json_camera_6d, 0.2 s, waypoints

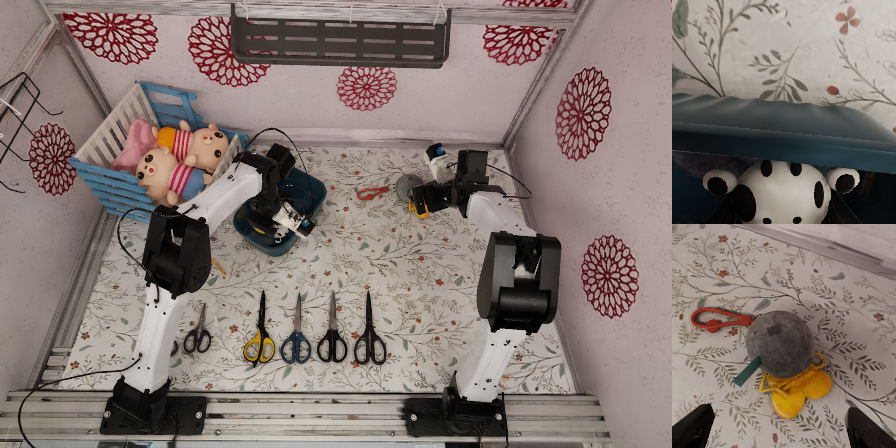R 233 -82 1014, -28 -14 95, 93 -30 23, 91. L -151 4 1030, 5 50 87, -50 76 -41, 47. Camera 918, 2 -53 -85
{"right": {"position": [0.233, -0.082, 1.014], "rotation": [-0.254, -0.944, -0.209, 0.927, -0.300, 0.227], "gripper": 0.091}, "left": {"position": [-0.151, 0.004, 1.030], "rotation": [0.865, 0.412, -0.286, -0.499, 0.765, -0.409], "gripper": 0.047}}

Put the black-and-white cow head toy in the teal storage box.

{"right": {"position": [0.233, -0.082, 1.014], "rotation": [-0.254, -0.944, -0.211, 0.927, -0.300, 0.227], "gripper": 0.092}, "left": {"position": [-0.143, 0.015, 1.040], "rotation": [0.867, 0.399, -0.300, -0.496, 0.754, -0.430], "gripper": 0.043}}
